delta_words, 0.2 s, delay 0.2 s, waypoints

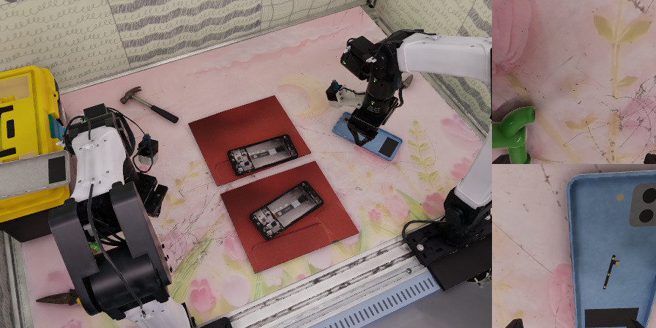R 290 775 560, 5 100 -4, 60 0 80, 67. L -223 749 354, 0 100 -2, 95 -1 -30, 89. Camera 837, 0 86 52, 100 0 0

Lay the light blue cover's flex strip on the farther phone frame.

R right 12 up 3 away 27 tipaway 3 cw 8 tipleft 2 close 11 L right 0 tipaway 0 open 1
